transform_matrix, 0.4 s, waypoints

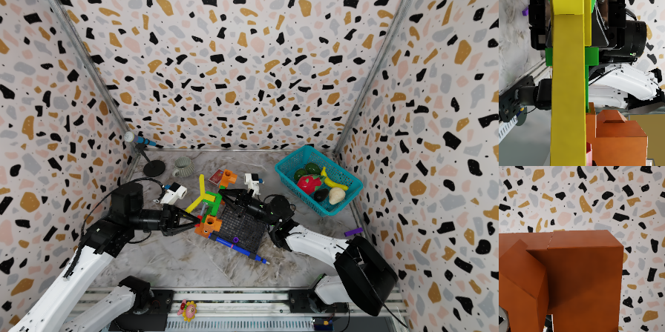R 254 23 318, 34 91 23, 12 20 -97, 16. L 155 92 321, 4 -98 -19, -12 -19 97, 14. Camera -114 -55 889, 64 -1 -76, 0 -100 1
right matrix: 0.934 0.120 0.338 0.254 -0.356 0.196 0.914 0.023 0.044 -0.973 0.226 0.318; gripper: 0.016
left matrix: 0.991 -0.124 0.045 0.155 0.020 -0.195 -0.981 0.092 0.130 0.973 -0.190 0.321; gripper: 0.014

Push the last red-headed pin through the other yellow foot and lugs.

right matrix: 0.933 0.120 0.338 0.254 -0.356 0.195 0.914 0.023 0.044 -0.973 0.225 0.318; gripper: 0.001
left matrix: 0.992 -0.115 0.050 0.164 0.026 -0.202 -0.979 0.091 0.122 0.973 -0.198 0.321; gripper: 0.000
